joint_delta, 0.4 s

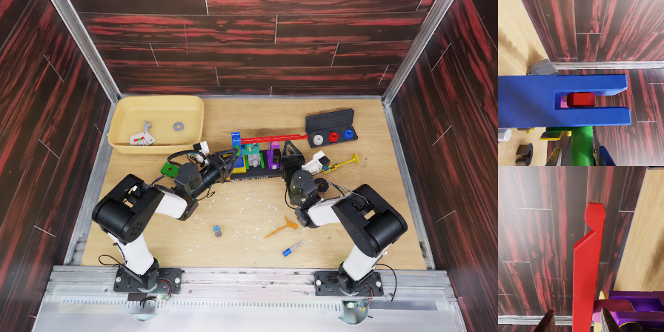R joints 35 98 29 70 28 88, 389 -124 172, 99 13 0, 0 -3 -100, 35. L joints -30 102 30 72 15 -90, 365 46 164, 71 -70 0, 0 0 100, 28. Camera -137 -15 981, 49 2 -87, 2 -100 -1

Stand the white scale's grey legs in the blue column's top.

R500500500500500500499 L499498497506499499501
